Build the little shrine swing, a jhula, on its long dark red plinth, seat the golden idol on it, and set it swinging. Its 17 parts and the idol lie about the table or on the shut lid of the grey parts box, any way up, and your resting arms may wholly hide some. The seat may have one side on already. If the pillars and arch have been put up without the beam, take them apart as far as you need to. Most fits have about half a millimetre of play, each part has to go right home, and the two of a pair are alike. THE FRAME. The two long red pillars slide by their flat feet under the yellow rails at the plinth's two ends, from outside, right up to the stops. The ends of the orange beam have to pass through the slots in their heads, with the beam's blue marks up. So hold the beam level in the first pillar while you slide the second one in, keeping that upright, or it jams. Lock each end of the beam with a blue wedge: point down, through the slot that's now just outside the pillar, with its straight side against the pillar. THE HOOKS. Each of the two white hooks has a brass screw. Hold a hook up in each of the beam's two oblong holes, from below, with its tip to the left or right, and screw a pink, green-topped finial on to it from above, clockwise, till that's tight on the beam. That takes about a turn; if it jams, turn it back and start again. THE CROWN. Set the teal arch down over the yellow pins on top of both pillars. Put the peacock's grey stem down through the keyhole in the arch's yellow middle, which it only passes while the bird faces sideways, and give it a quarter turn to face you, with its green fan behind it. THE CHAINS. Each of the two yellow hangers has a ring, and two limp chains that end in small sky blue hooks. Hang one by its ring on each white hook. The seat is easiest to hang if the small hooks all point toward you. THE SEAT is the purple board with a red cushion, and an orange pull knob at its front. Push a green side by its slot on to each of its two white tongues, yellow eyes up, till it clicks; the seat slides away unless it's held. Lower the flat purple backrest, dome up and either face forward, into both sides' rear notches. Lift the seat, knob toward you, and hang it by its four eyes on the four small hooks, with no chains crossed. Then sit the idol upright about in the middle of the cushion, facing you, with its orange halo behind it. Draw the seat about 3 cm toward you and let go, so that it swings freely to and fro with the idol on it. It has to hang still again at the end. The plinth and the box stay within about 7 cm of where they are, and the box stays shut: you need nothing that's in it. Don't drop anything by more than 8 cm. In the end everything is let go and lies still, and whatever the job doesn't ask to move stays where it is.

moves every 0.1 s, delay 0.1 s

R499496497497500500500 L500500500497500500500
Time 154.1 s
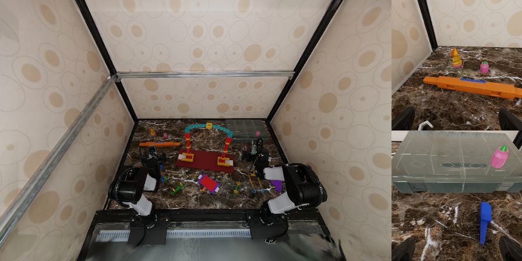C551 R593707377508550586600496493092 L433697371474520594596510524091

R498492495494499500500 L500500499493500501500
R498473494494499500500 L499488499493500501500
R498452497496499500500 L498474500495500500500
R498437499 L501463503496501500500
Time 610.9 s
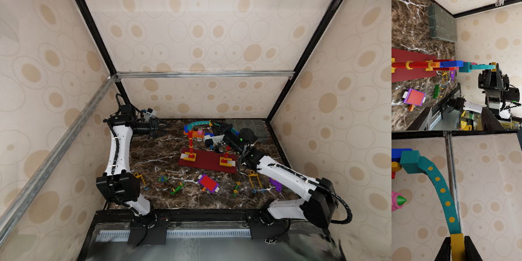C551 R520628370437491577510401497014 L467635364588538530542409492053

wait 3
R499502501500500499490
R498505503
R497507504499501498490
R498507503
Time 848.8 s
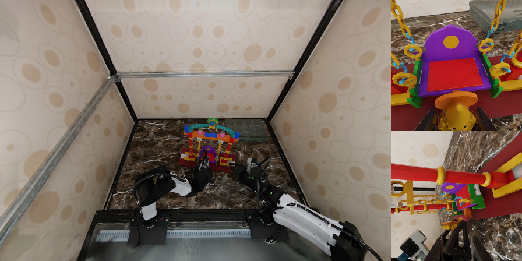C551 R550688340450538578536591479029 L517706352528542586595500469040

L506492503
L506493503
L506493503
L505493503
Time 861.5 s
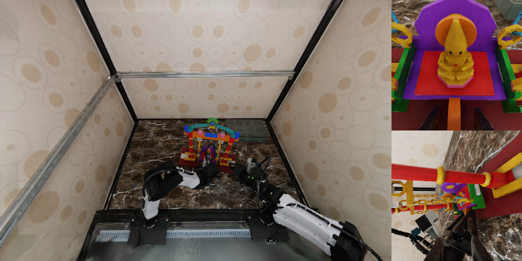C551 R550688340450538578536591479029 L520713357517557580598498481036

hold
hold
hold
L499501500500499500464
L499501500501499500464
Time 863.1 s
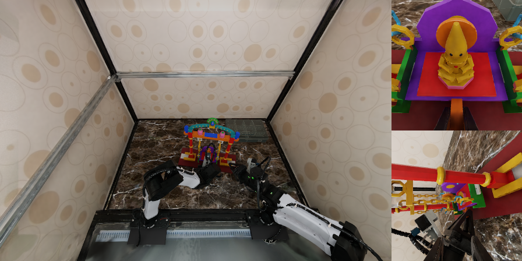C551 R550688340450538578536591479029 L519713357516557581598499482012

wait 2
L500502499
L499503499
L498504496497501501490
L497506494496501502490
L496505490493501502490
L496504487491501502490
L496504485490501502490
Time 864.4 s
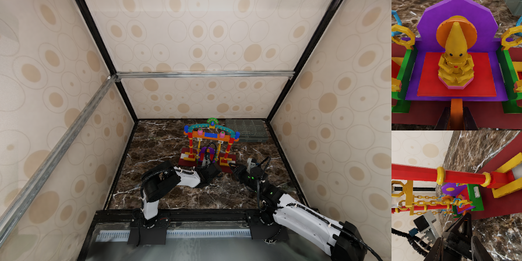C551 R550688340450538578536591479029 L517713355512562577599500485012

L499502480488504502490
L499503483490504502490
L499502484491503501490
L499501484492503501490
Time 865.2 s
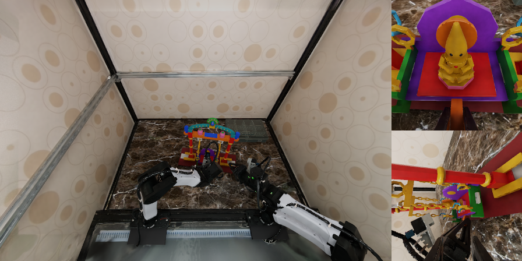C551 R550688340450538578536591479029 L517711351511568573599500485012

L501501490495503499490
L501501491495503500490
L501501491495503499490
L501501492496503499490
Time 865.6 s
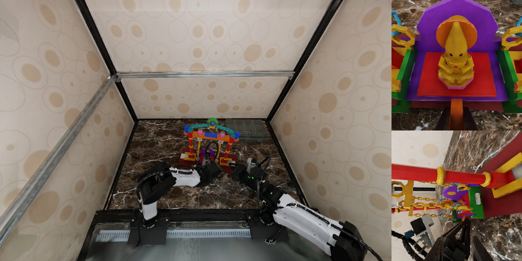C551 R550688340450538578536591479029 L517711351512569571599499484012

L502502494497502500490
L501503495
L500504497
L499504498
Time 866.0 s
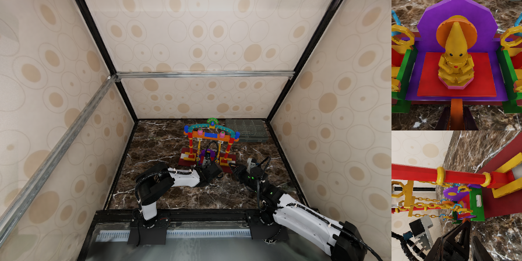C551 R550688340450538578536591479029 L518711350514570570598498483012

L498504499
L498504499
L498503499
L498503499
L498503499
L499503499
L499503499
L499503499
L499503499
L499503499
L500503499
L499503499
L499502499
L500502499
L500502499
L500502499
L500502499
L500502499
L500502500
L500502500
L500502500
L500502500
L499502499499500500534
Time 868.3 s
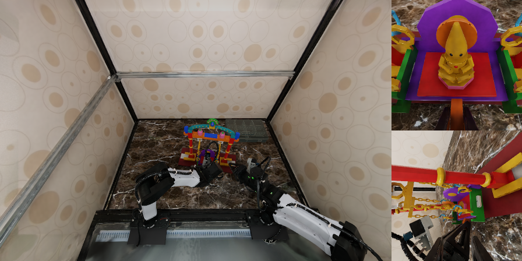C551 R550688340450538578536591479029 L517711349513570570599499483012

L498503499499500501534
L494496498501499502524
L491482501506498502500
L490467494508497502500
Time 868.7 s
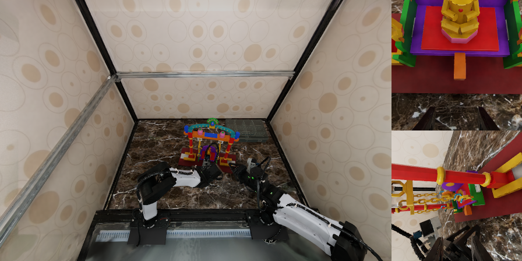C551 R550688340450538578536591479029 L516716345511576563598500482044

L489453488509497501500
L491439484510497499500
L492433484511497497500
L497440491511497495500
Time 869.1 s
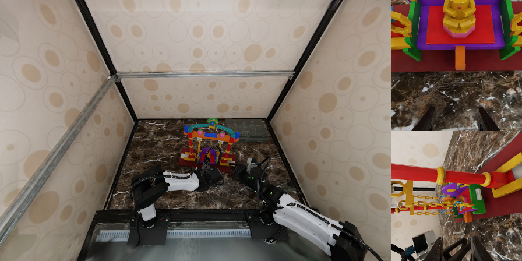C551 R550688340450538578536591479029 L514707334511578561598501480044

L503447498512498494500
L503459507512497494500
L502466513512497495500
L502467516512497495500
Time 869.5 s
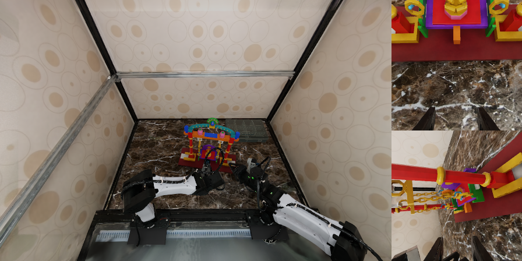C551 R550688340450538578536591479029 L514703331512579560598501480044

L503467517513497495500
L504467518513497495500
L505466518513497494500
L505469516512498495500
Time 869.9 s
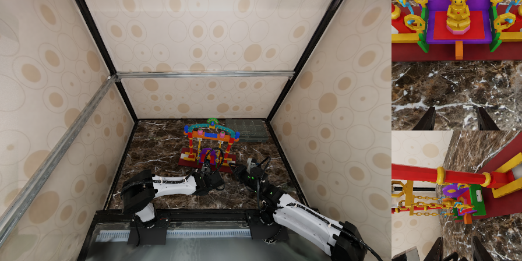C551 R550688340450538578536591479029 L514701332512577562598500481044

L503476514510498496500
L501487510507499499500
L500496506504499501500
L500500502
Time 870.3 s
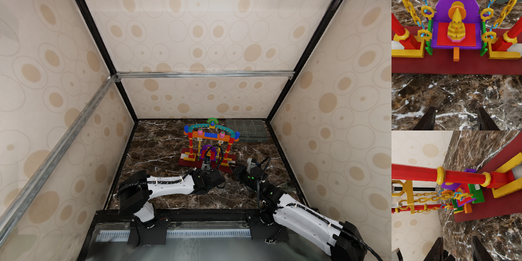C551 R550688340450538578536591479029 L515695335514571569598498482044

hold
L501502500
L501503500
L501503499
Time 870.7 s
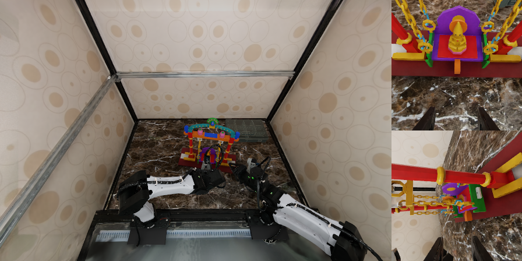C551 R550688340450538578536591479029 L515694335514570570598498483044

L500504499
L500505499
L499504499
L500503499
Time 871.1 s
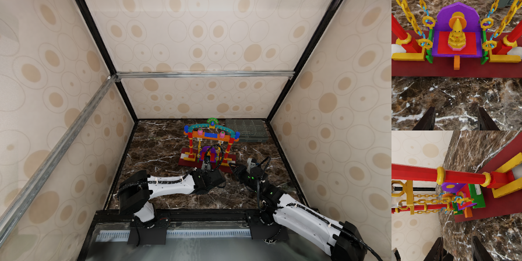C551 R550688340450538578536591479029 L515695335514570570598498483044

hold
hold
hold
hold
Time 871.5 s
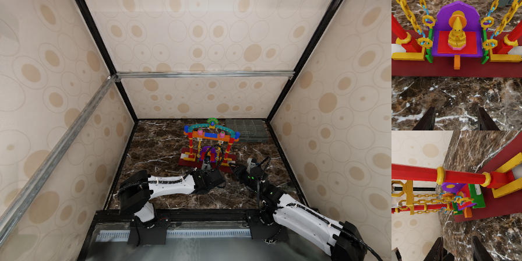C551 R550688340450538578536591479029 L515695335513571570598498483044

hold
hold
hold
hold
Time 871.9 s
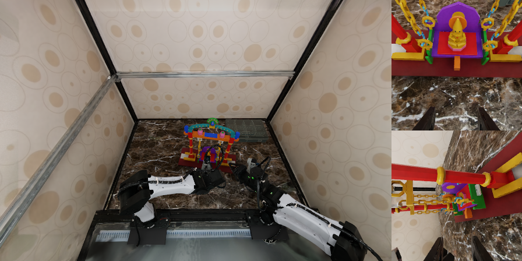C551 R550688340450538578536591479029 L515695335513571570598498483044

hold
hold
hold
hold
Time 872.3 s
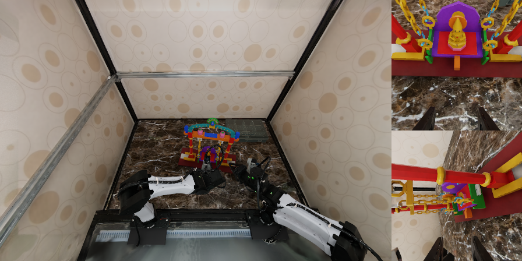C551 R550688340450538578536591479029 L515695335513571570598498483044

hold
hold
hold
hold
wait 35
done
